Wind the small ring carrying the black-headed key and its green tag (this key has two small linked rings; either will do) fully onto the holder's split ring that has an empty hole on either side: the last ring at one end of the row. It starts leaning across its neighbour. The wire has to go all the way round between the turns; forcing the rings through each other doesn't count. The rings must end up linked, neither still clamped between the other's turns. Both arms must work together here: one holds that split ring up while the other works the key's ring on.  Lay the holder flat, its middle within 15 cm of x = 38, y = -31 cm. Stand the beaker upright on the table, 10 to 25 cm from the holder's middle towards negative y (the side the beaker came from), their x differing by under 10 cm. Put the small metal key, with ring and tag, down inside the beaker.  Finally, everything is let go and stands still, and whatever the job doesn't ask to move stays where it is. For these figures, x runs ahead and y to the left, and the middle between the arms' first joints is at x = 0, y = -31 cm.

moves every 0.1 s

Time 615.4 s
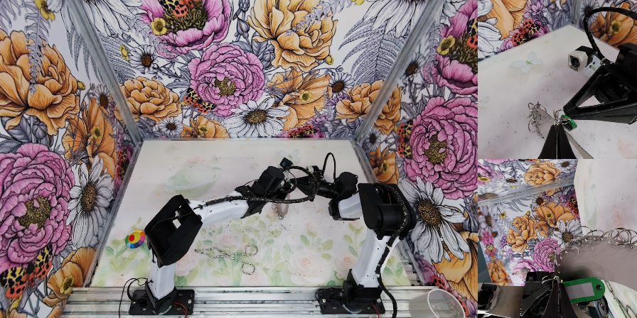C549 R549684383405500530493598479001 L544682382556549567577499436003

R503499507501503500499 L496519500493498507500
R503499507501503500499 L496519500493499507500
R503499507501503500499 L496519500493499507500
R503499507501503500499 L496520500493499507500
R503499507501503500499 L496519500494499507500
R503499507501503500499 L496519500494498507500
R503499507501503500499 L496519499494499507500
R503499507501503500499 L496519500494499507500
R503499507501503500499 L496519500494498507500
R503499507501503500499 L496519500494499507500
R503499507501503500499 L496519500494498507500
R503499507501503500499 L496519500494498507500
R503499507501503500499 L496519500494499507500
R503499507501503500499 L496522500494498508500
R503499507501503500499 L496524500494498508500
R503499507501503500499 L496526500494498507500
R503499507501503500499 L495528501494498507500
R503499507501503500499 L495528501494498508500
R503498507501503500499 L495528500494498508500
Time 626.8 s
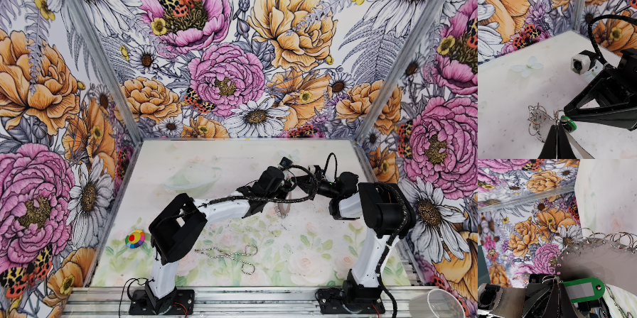C549 R551684386406500535492598480001 L545682384557545568577498437003

L492516495494499509500
L492516495494499509500
L492517495494499508500
L492517495495500508500
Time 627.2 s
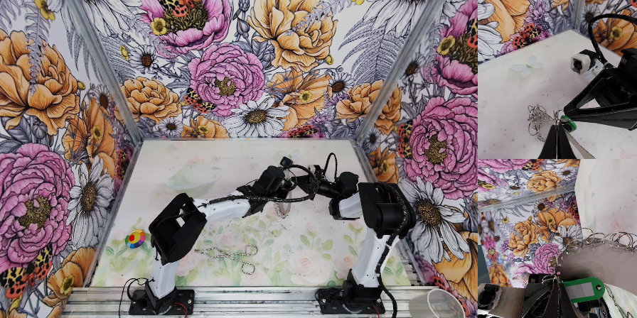C549 R551684386406500535492598480001 L545682384557546568577498437003

L492517495495500508500
L492517495495499508500
L492517495495499508500
L492517495495499508500
L492517495495499508500
L492517495495500508500
L492517495495500508500
L492517495494500508500
L492517495495499508500
L492517495495499508500
L492517495495499508500
L492517495495499508500
L492517495495500508500
L492517495495500508500
L492517495494500508500
L492517495495500508500
L492517495495499508500
L492517495495499508500
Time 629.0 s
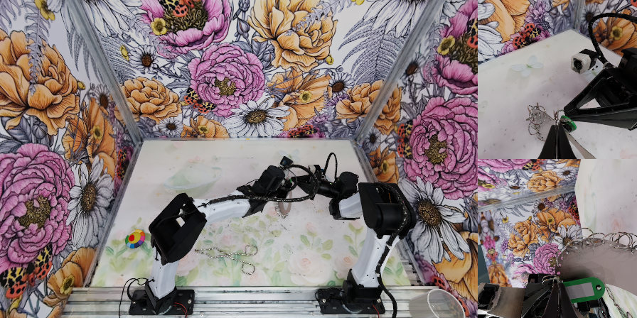C549 R551684386406500535492598481001 L545682384557546568577498437003

L492517495495500508500
L492517495495500507500
L492517495495500507500
L492517495495500507500
L492517495495499508500
L492517495495499508500
L492517495495499508500
L492517495495500507500
L492518495495500507500
L492517495495500507500
L492517495495500507500
L492518495495500507500
L492517495495500507500
L492517495495500507500
L492517495495500507500
L492517495495500507500
L492517495495500507500
L492517495495500507500
L492517495495499507500
L492517495495499507500
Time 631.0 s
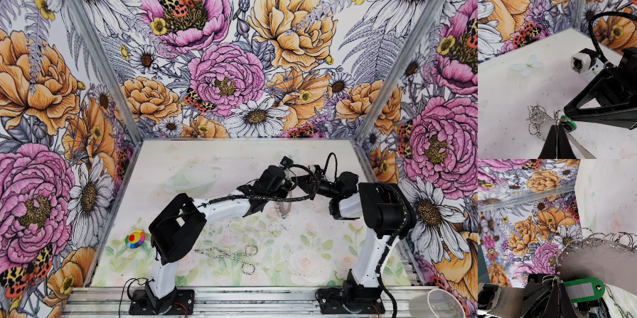C549 R551684385406500535492598480001 L545682384557547568577498437003

L492517495496500506500
L493516495496500506500
L493516495496500506500
L493516495496500506500
L493515496496500506500
L493513496496500505500
L493511496496500505500
L494509496497500505500
L494507497497500505500
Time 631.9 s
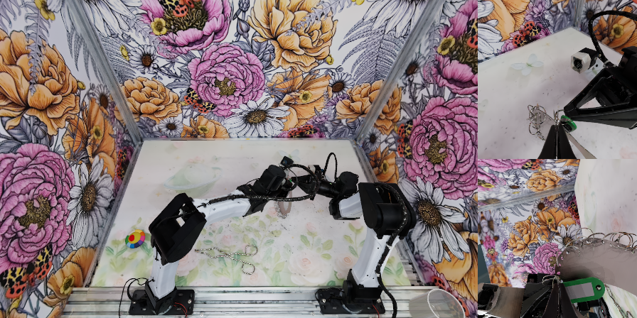C549 R551684385406500534492598480001 L545682384556548568577498437003

L494506497497500504500
L494506497497500504500
L494506497498500504500
L494506497498499504500
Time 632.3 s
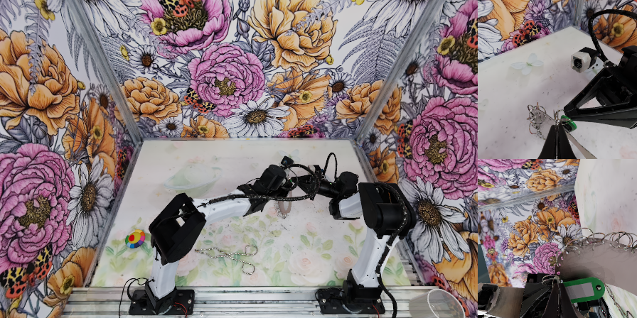C549 R551684385406500534492598480001 L545682384556548567577499437003

L494506497498499504500
L494506497498500504500
L494506497498500503500
L494506497498500503500
L494506497498500503500
L494506497498499503500
L494507497498499503500
L494507497498500503500
L494507497498500503500
L495507497498500503500
L495507497498499503500
L495507497498499503500
L494507497498499503500
L494507497498499503500
L494507497498500503500
L494507497498500503500
L494507497498499503500
L495507497498499503500
L494507497498499503500
L494507497498499503500
L495507497498500503500
L494507497498499503500
L494507497498499503500
L494507497498499503500
L494507497498499503500
L495507497498500503500
L496506498498500503500
L497504499498499503500
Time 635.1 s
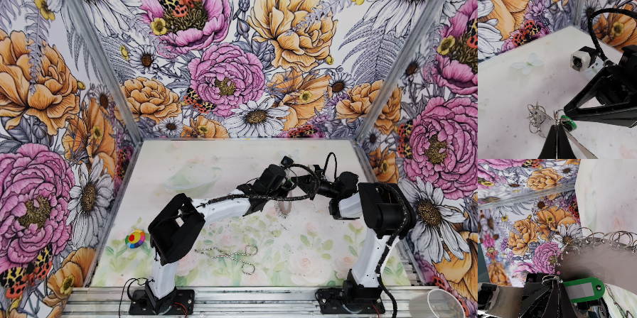C549 R550684385406500534493598481001 L545682384556549567577499436003

L498503499498500503500
L499501500498499503500
hold
L499502500
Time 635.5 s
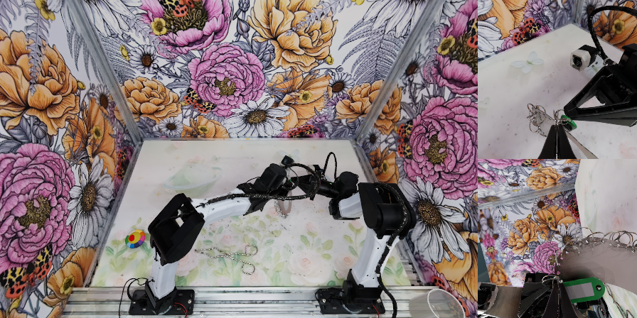C549 R550684385406500533493598481001 L545682383555550567577500436003

L499502501499499501514
R501501501 L499502501499500501506
hold
L501498502
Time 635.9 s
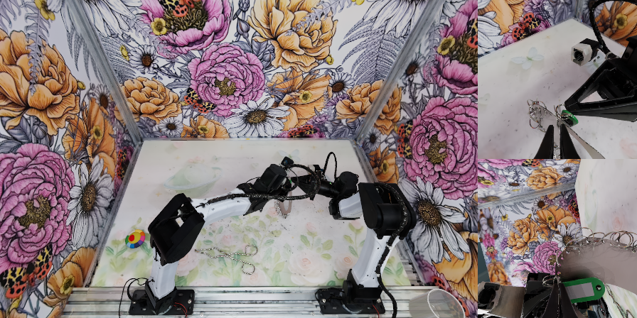C549 R550684385406499533493598481001 L544683383554553566577500436007

L502496502
R501502501 L502495503
L502495503
L502495503
L503495503
L502495503
L503495503
L502495503
L502495503
L502495503
L503495503
L503495503
L503495503
L503495503
L503495503
L503495502
L503495502
L503495502
L503495502
L503496502
L502497502
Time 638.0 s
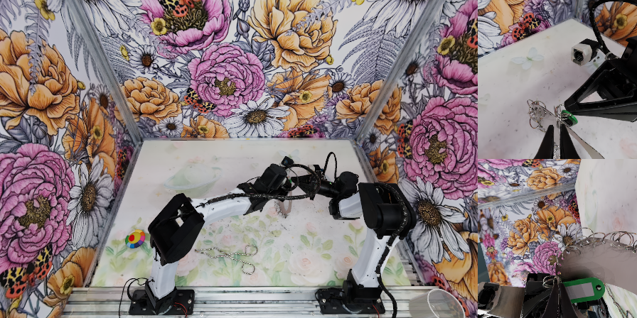C549 R550684385406499533493598481001 L544683383554553566577500436007

L502497502
L502497501
L502497501
L502497501
L502497501
L502497501
L502498501
L501498501
hold
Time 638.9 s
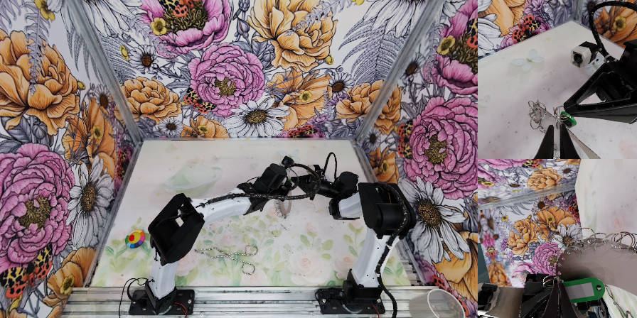C549 R550684385406499534493598481001 L545682383554552566577500436007

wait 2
L501500500
L501501500
hold
L501502500
L501502500
L501502500
L500502501
L500502501
L500503501
L501503500
L501503500
L500503500
L500503500
L500503500
L500503500
L500503501
L500503500
L500503500
L501503500
L500503500
L500503500
L500503500
L500503500
L500503500
L500503500
L500503500
L500503500
L500503500
L500503500
L500503500
L500503500
L500503500
L500503500
L500503500
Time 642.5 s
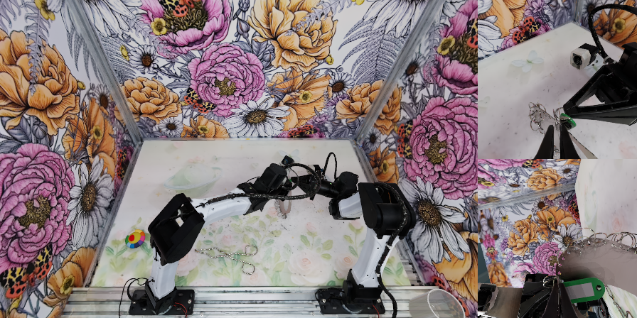C549 R550684385406499534493598481001 L545682383555551566577500436007

L500504499
L499503499
L499502500
L499502499
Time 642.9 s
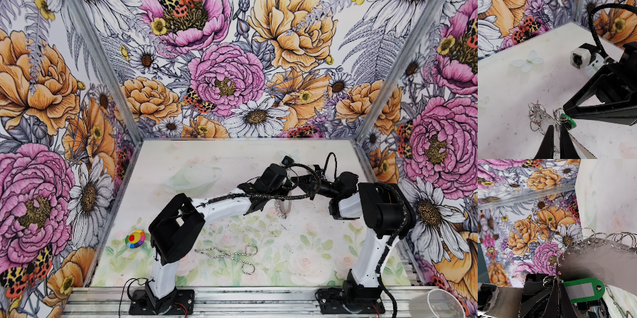C549 R550684385406499534493598481001 L545682383555551566577500436007

L499503499
L499502499
L499503499
L499503499
L499503499
L499503499
L499503499
L499503499
L499503499
L499503499
L499503499
L499503499
L499503499
L499503499
L499503499
L499502500
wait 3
L499501499499499501500
L499503499
L499503499
L498503499
L498502500
L498502500
L498502500
L498501500
L498502500
L498502500
L498502500
L498502500
L498501500
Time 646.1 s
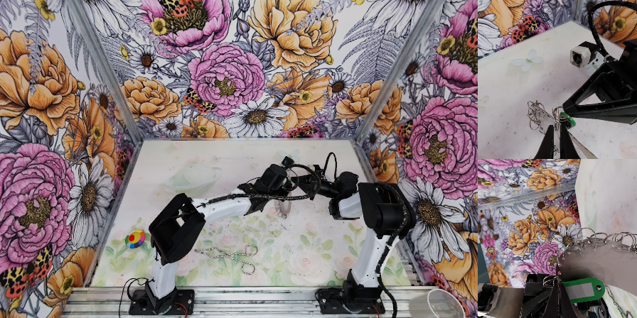C549 R550684385406499534493598481001 L545683383555552566577500436007

L498501500
L499501500
hold
hold
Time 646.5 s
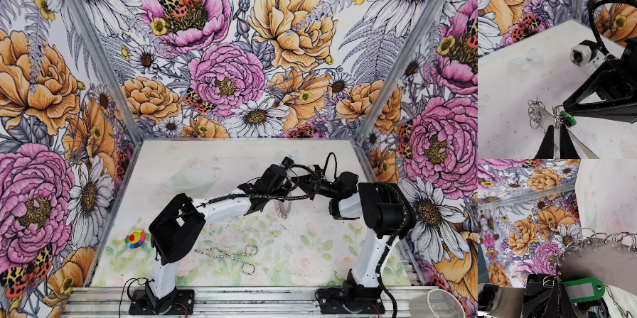C549 R550684385406499534493598481001 L545683383554552566577500436007

L499500500500500501495
L499499500500500501495
hold
hold
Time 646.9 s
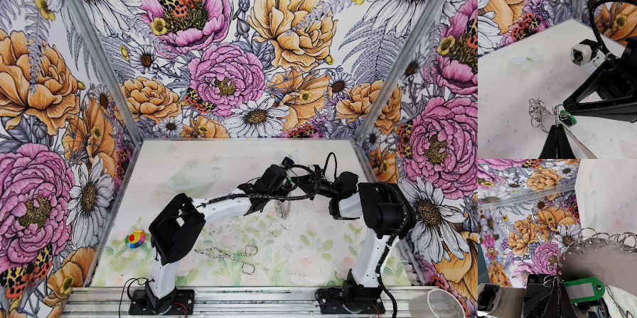C549 R550684385406500534493598481001 L545683383554552566577500437002

hold
hold
hold
L500497501
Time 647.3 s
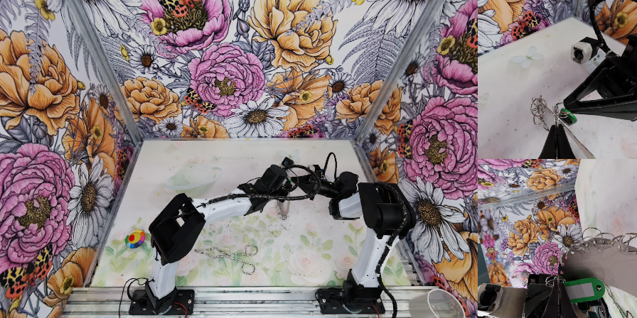C549 R550684385406500534493598481001 L544684383554553566577500437002

L501497501
L501497501
L501497501
L501497501
L500497501
L501497501
L501497501
L501497501
L501497501
L500497501
L501497501
L501497501
L501497501
L501497501
L501497501
L501497501
L501497501
L501497501
L501497501
L501498501
L501498501
L501498501
R499499500 L501498500
R499499499 L500498499
R499498498 L499497498
R498497497 L497497496
R497497495 L495496494
R495496492 L493496492
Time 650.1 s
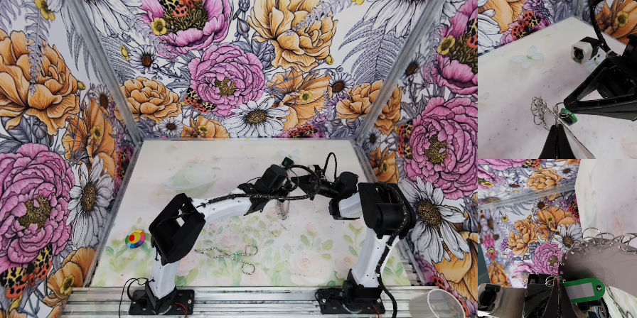C549 R550684385406500534493598481001 L544684383553554565577501437002

R493495490499500500499 L490495489
R491493487 L487494486
R489491486 L485492484
R489490486 L485492484
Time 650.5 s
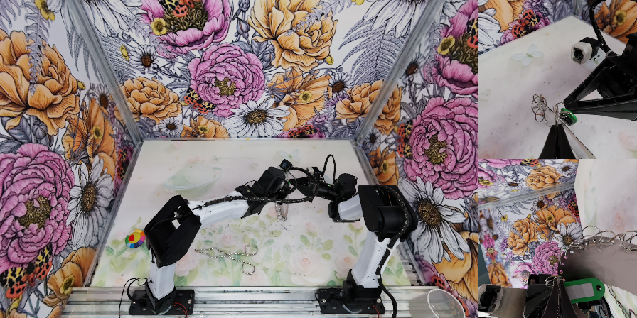C549 R548683382406500534492598479001 L542683380554553565577501436002

R489489486500500501499 L485491485
R489488487 L485491485
R489488487 L485491485501499498499
R490487487500500501499 L485490485502499497499
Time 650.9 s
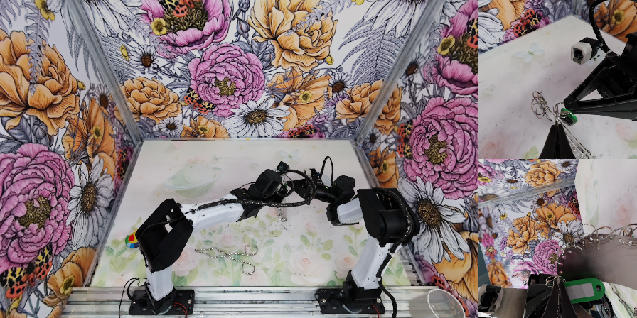C549 R545682379406500533492597479001 L539682376554553566577501436002

R491486488 L486489486503499496499
R492485489499501501499 L487488488503499496499
R492485491 L489487490504499495499
R493486491 L490487491504499495499
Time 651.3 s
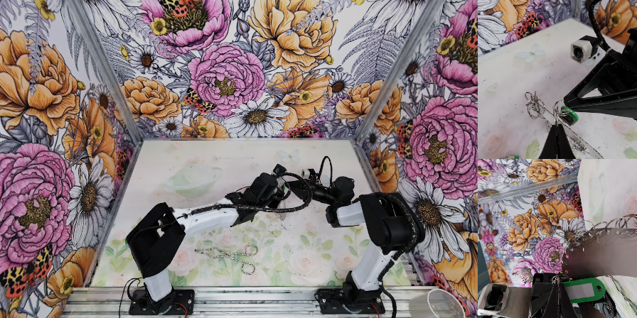C549 R542678376405499533492598480001 L536680373554551567577501436002

R495488493497502501499 L491484492505499494499
R497490495496502501499 L492482493506499493499
R498488497496502501499 L494480495507499493499
R499487498497502501499 L495480497508499493499
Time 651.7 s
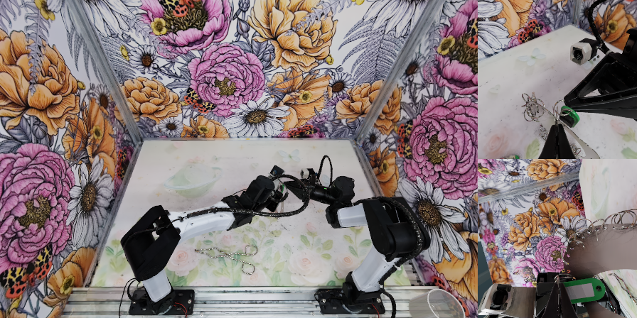C549 R541676374405499533492597479001 L535678372556546569577500436002

R501487500497503501499 L497479499508500493499
R501486501497502501499 L497479500508500492499
R502485503497502501499 L498478501509500492499
R503484504 L500476502509500491499
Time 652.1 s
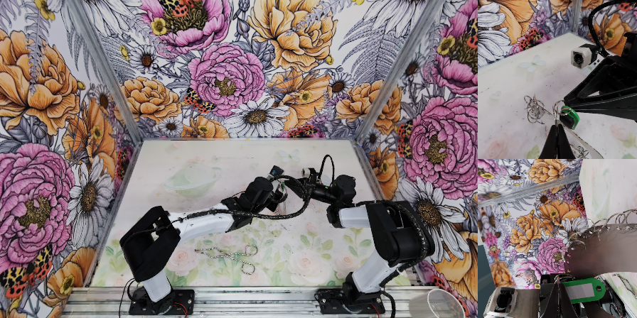C549 R541674374406499534491597477001 L536677373558541570577501436002

R504482506 L502475503510500491499
R505481506499500502499 L503474504510500490499
R506483507 L505475505510501490499
R507485507 L506478505509501490499
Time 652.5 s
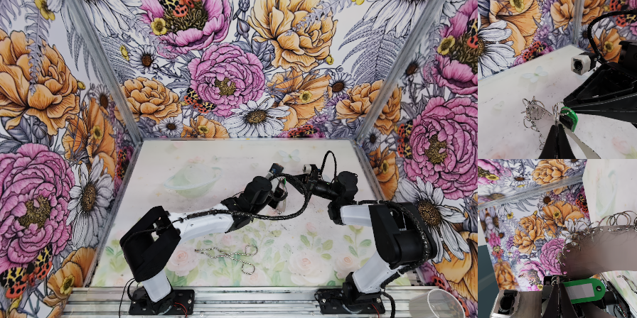C549 R542670377406498535490597478001 L537671374559533574578501437002

R507486507 L507482505508501491499
R507487507 L507486506508501492499
R507488507 L507488506507502493499
R506488507498500501499 L507487506507502493499
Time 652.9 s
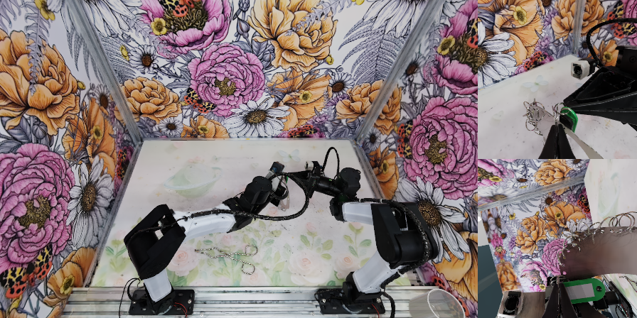C549 R544667379406498535489597477001 L538670376560526576578501438002

R505489506 L506487505507502493499
R505490506 L505486505507502493499
R505492505 L504486503506502493499
R504494504 L503487502506502493499
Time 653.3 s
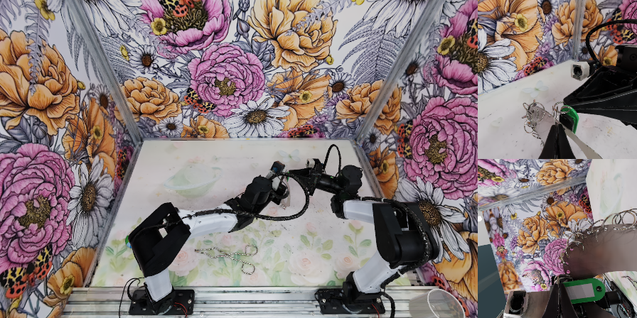C549 R545666380406497535489597477001 L540669378561521577578501438002

R503495503 L503488501505502494499
R502496502 L502489500504502495499
R502497502 L501490500503502496499
R501497502 L501490499503502496499
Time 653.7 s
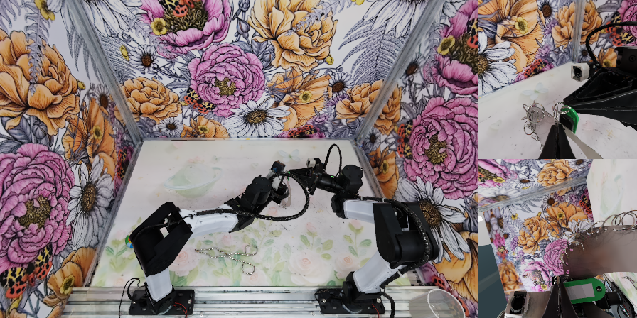C549 R545665380406497535489597478001 L540668378561520577578501438002

R501497502 L501490499503502496499
R501497502 L500490499503502496499
R501497502 L500490499503502496499
R501497502 L501490499503502496499
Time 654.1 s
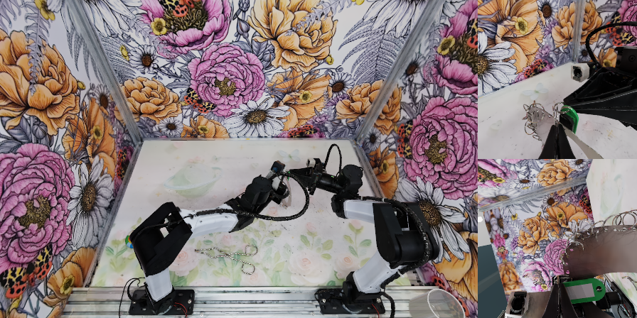C549 R545665380406497535489597477001 L540668378561519577578501438002

R501497501 L501491499503502496499
R501497501 L501491499503502496499
R501498500 L501491499503502496499
R501497500 L501491498502502496499
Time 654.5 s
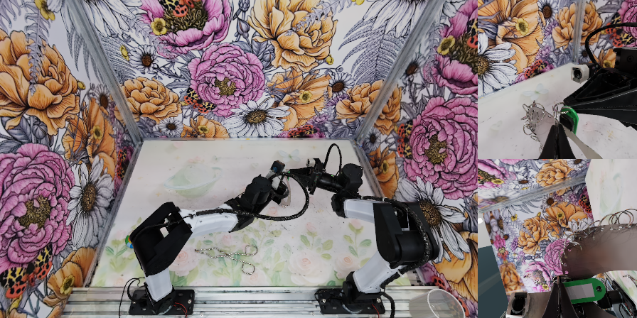C549 R545665380406498534489596475001 L540668378561519577578501438002

R501497500 L501492498502502496499
R501497500 L501492498502502496499
R501497500 L501492498502502496499
R501497500 L501492498502502496499
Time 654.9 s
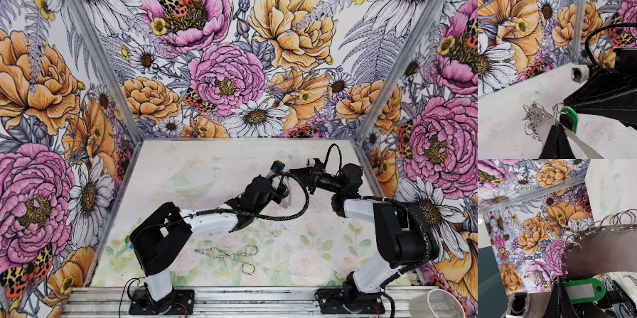C549 R545665380406498534489596475001 L540668378561519577578501438002

R501497500 L501492498502502496499
R501497499 L501493498502502497499
R500498499 L500495498502502497499
R499498499 L500497498
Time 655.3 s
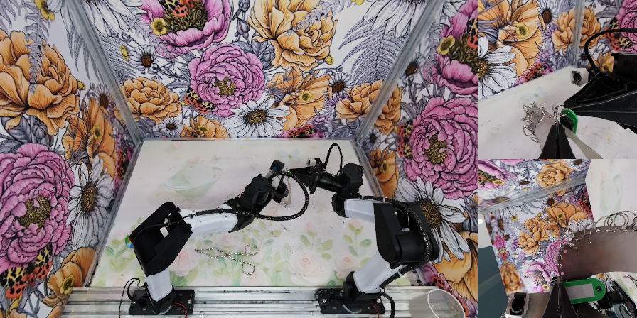C549 R546665381406498535489596475001 L540667379562516577578500438002

R499498499 L500498498
R499498499 L500498498
R499499499 L500498498
R499499499 L500498498
L500499498
L500499498
L500499498
R499499498 L500499498
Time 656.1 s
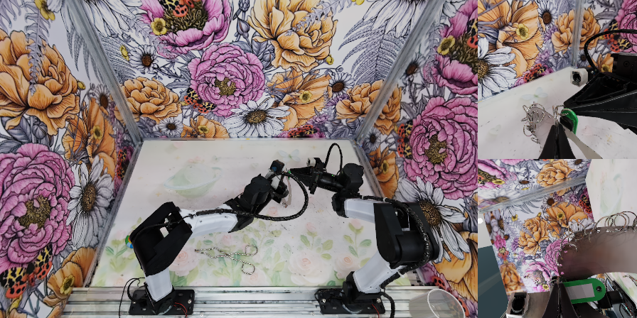C549 R546665381406498535489596475001 L540666379562516577578500437002

L500499498
L500499498
hold
hold
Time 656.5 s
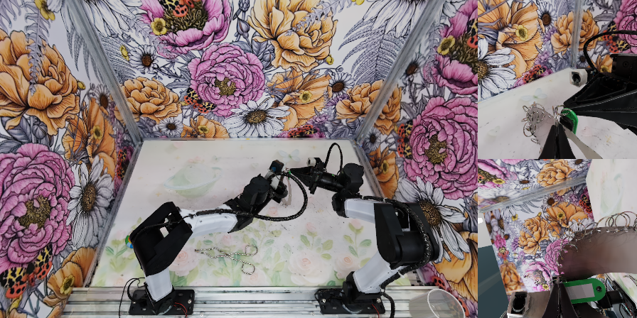C549 R546665380406498535489596476001 L540666378562515577578500437002

hold
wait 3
R500501500500501501499 L500500499502500499499
R500501500500502502499 L501500499503500498499
R500502500500502502499 L501499500504500497499
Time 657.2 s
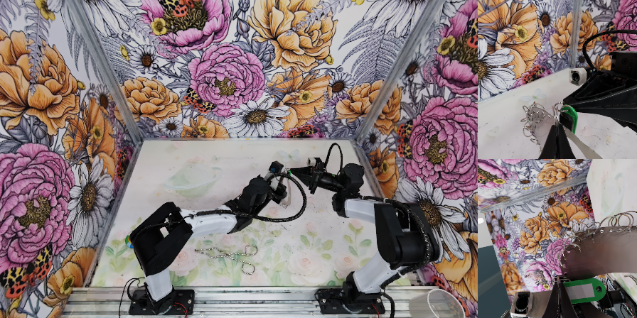C549 R546664380406497535488596475001 L540666378563513576577500436002

R501503500501502503499 L501498501504500497499
R501503501501503503499 L501499503504499497499
R501505502500503503499 L501501503504499497499
R501507503499503503499 L501504504504498497499
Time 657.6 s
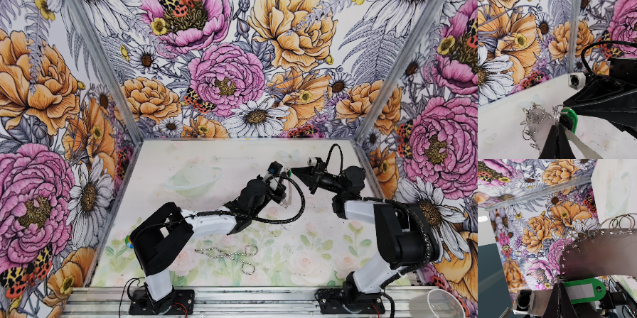C549 R546662379407494535485596478001 L540664377565507576576499435002

R500509503499503503499 L501507504504498497499
R500510504498503503499 L501508504504498498499
R500510504499503503499 L500507504504498498499
R500509504499503503499 L500506504504498498499
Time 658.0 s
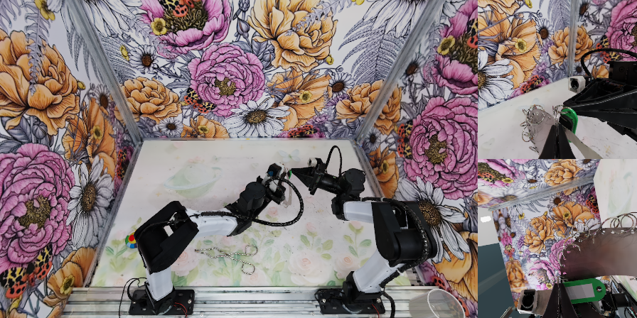C549 R546663379407492536483596479001 L540665377565503576576499435002

R500509504499503503499 L500506504504498497499
R500509504498503503499 L500506504504498497499
R500509504498503502499 L500505504503497498499
R500509504498503502499 L500505504
